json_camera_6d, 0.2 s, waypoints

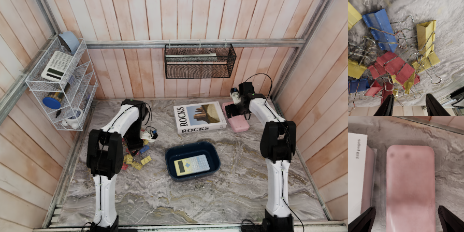R 342 -23 1088, -1 19 98, 97 -24 6, 88. L -197 160 913, -19 80 57, 44 59 -68, 43. Camera 886, -1 -64 -77
{"right": {"position": [0.342, -0.023, 1.088], "rotation": [-0.244, -0.952, 0.185, 0.970, -0.236, 0.061], "gripper": 0.088}, "left": {"position": [-0.197, 0.160, 0.913], "rotation": [0.878, -0.117, 0.465, 0.439, 0.586, -0.681], "gripper": 0.043}}

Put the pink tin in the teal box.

{"right": {"position": [0.345, -0.009, 1.110], "rotation": [-0.268, -0.944, 0.191, 0.963, -0.269, 0.019], "gripper": 0.089}, "left": {"position": [-0.200, 0.184, 0.928], "rotation": [0.878, -0.097, 0.469, 0.437, 0.561, -0.703], "gripper": 0.042}}
